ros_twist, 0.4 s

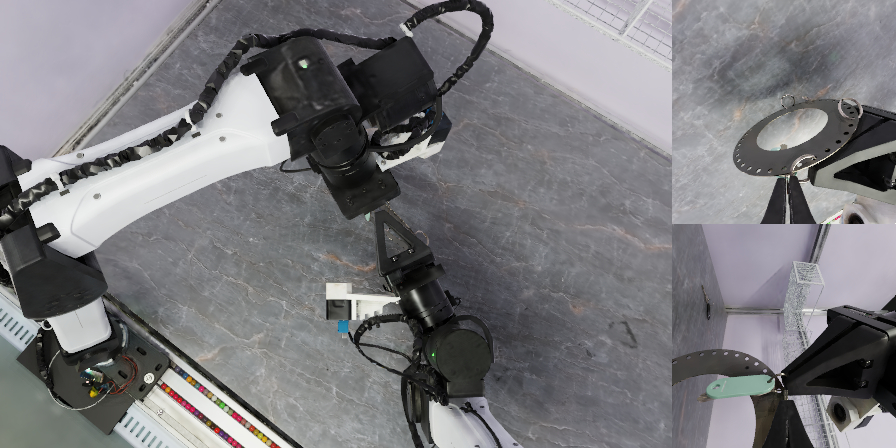R 346 61 165, 47 87 17, -14 -12 98, 2. L 356 94 182, 10 -25 -96, -48 -86 18, 2. Camera 169 7 769, 22 16 -96, 58 -81 0

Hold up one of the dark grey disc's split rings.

right_twist: {linear: {x: 0.000, y: 0.000, z: 0.000}, angular: {x: 0.00, y: 0.00, z: 0.00}}
right_gripper: {position: 0.000}
left_twist: {linear: {x: 0.003, y: 0.000, z: 0.008}, angular: {x: 0.00, y: 0.00, z: 0.00}}
left_gripper: {position: 0.000}
